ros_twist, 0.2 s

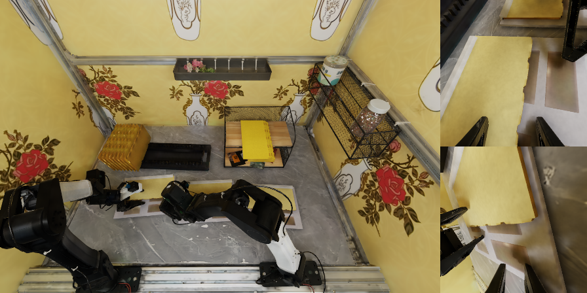R 243 160 24, 26 68 -69, -25 -64 -73, 19. L 295 264 25, 28 -71 -65, -96 -24 -15, 50. Camera -76 -70 799, 64 -1 -77, -3 -100 -1

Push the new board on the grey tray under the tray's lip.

right_twist: {linear: {x: 0.016, y: 0.017, z: 0.081}, angular: {x: -0.05, y: 0.00, z: -0.01}}
right_gripper: {position: 0.020}
left_twist: {linear: {x: -0.039, y: -0.028, z: 0.081}, angular: {x: 0.00, y: 0.01, z: 0.02}}
left_gripper: {position: 0.051}
